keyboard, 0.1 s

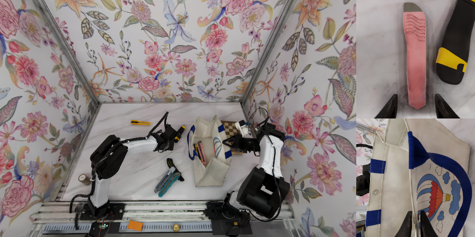R 237 663 401, -70 57 42, 66 74 10, 14. L -69 848 504, 6 85 53, 99 3 -16, 51. Camera 873, 0 77 64, 100 0 0

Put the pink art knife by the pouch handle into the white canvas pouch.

R> x14 L> f2 x9
